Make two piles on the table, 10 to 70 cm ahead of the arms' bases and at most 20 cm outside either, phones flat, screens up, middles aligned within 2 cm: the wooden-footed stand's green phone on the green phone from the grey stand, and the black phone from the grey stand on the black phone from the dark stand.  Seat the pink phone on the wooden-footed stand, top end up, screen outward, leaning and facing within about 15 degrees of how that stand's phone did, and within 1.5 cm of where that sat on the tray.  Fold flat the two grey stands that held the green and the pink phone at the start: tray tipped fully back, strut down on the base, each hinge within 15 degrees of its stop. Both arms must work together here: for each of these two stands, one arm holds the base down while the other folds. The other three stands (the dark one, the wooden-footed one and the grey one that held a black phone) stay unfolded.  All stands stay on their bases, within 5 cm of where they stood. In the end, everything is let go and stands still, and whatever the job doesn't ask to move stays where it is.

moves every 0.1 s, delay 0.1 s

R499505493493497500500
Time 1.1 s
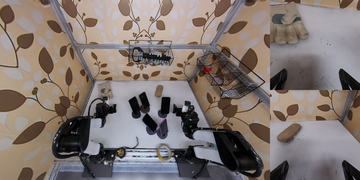C550 R593674356507525597600500493093 L442686360508556583599489498093

R497510486487494500500
R494505477482491501500
R493502473479488501500
R490494472479487501500
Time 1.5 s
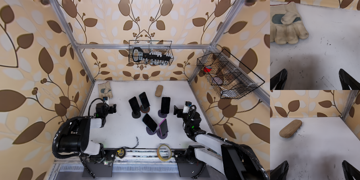C550 R593672352503532595600500497093 L442686360508556583599489498093

R487489471479486501500
R479484468478485500500
R475478466477484498500
R463469468478482496500
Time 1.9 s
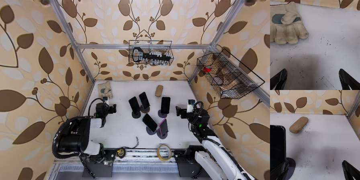C550 R590662346493543590600500507093 L442686360508556583599489498093

R452464469480480495500
R439469470480477494500
R437476471480477492500
R434490472478476489500
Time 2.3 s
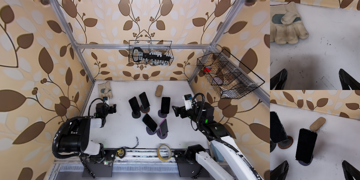C550 R571646338473554580594498533093 L442686360508556583599489498093

R433498471478476488500
R434505469480476487500
R435509468481475486500
R444514469483477486500
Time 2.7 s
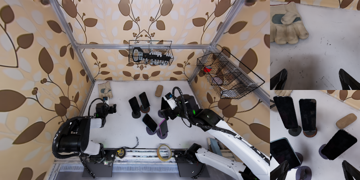C550 R545646330459573554578498562093 L442686360508556583599489498093

R450517471485479487500
R464522473487482488500
R473523475489484489500
R484522481491488492500
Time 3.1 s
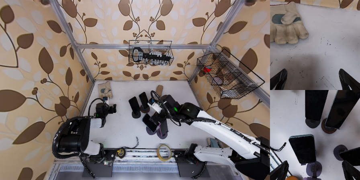C550 R529653322461586533563498578093 L442686360508556583599489498093

R488520485493490493500
R493511490495493496500
R496505492497495498500
R498501493498496499500
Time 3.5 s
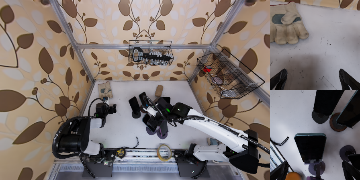C550 R526660318465590525556499583093 L442686360508556583599489498093

R498499494498497500500
R498499494498497500500
R499499494498497500500
R499499495
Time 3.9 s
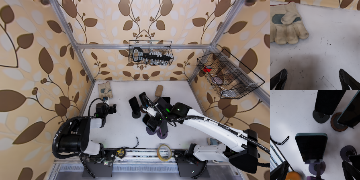C550 R525660318465591523555500583093 L442686360508556583599489498093

R499499497
R499498498
R499498500
R499498501
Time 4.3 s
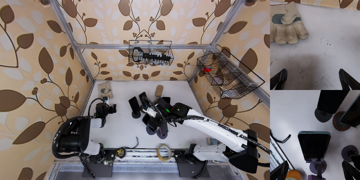C550 R525660316465591521554501584093 L442686360508556583599489498093

R499498501
hold
hold
hold
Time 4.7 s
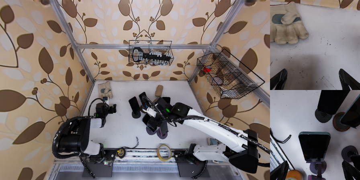C550 R525660316464591522553501585093 L442686360508556583599489498093

hold
R494509503501501501500
R490517505501502502500
R489519506502502502500
R491524506
R493521507
R493519508501503501500
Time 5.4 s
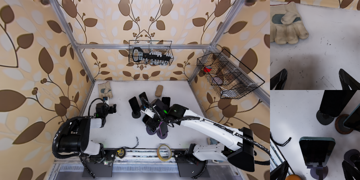C550 R522664317463590522553501585093 L442686360508556583599489498093

R495518508501503500500
R497514506
R499514505
R499514504
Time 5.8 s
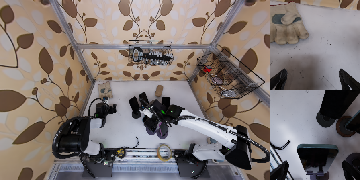C550 R520666318462590522553501585093 L442686360508556583599489498093

R499516504
R499518504
R499516504
R501513503
